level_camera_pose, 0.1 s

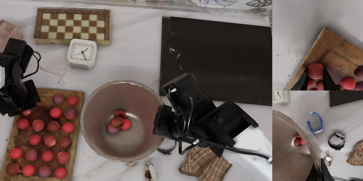R 122 704 241, -27 92 30, 94 32 -15, 8. L -245 831 320, 0 100 -2, 89 0 46, 29. Camera 863, 8 90 42, 100 -8 0
R531676310473592530594532485008 L439708330500600498589500546029

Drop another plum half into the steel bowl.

R531676310473592530594532485000 L438702327499600494589503546027
